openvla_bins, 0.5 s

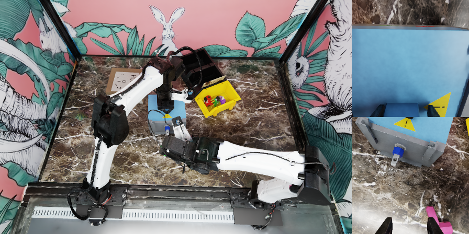R 24 101 759, -17 -11 98, 93 -34 12, 35. L -40 -45 886, 3 49 87, 6 87 -49, 45. Camera 875, 0 -47 -88

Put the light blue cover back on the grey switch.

128 128 128 128 128 128 97 127 108 99 136 143 120 111
